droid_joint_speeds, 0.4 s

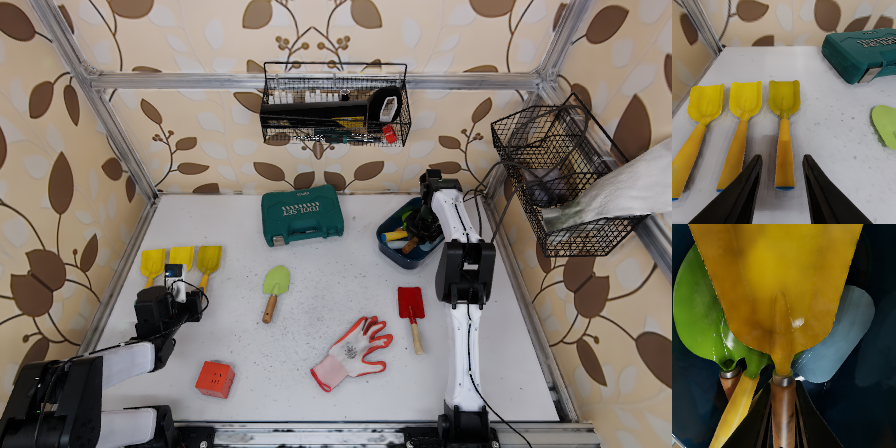R joints -1 147 137 -73 -5 43, 521 -294 38, 13 10 -99, -68 -71 -17, 21. L joints 3 76 16 28 3 2, 334 315 67, 86 -1 -52, -1 -100 0, 46. Camera -132 -63 889, 64 1 -76, 0 -100 -1

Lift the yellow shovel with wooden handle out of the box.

[0.00, -0.20, 0.07, -0.09, 0.00, 0.00, 1.00, -0.01, -0.38, 0.37, -0.75, 0.01, 0.00, 0.50]
